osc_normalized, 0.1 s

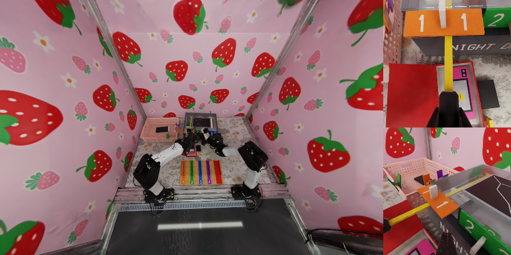R 409 7 147, 68 72 -16, 73 -69 0, 0. L 344 97 129, 62 -6 -78, -11 -99 -2, 20. Camera -119 87 893, 63 -2 -77, -3 -100 0

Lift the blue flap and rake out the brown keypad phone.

[0.000, 0.000, 0.000, 0.000, 0.000, 0.000, 1.00, 0.026, -0.004, -0.002, -0.003, -0.017, 0.000, 1.00]
